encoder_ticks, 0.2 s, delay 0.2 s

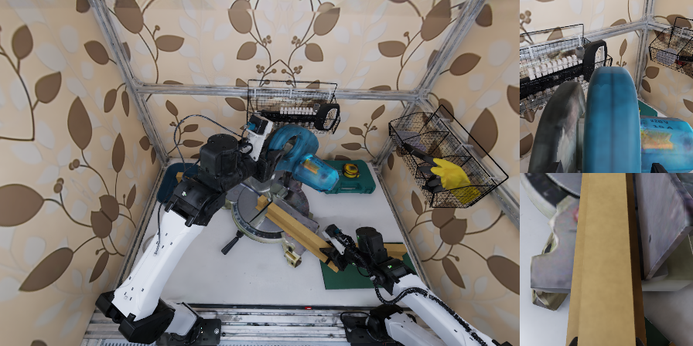R joints 19 51 27 -19 -21 -19, 233 -160 116, 52 56 -65, 73 -68 0, 30. L joints -34 84 112 -38 8 1, 333 52 506, 72 -67 -17, -68 -74 1, 53. Camera -92 96 909, 65 -2 -76, -1 -100 2
2265,2628,2350,1826,1812,1830,30,1661,3002,3317,1613,2144,2058,53

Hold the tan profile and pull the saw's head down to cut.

2287,2542,2344,1783,1822,1856,10,1745,2867,3216,1552,2249,2094,54
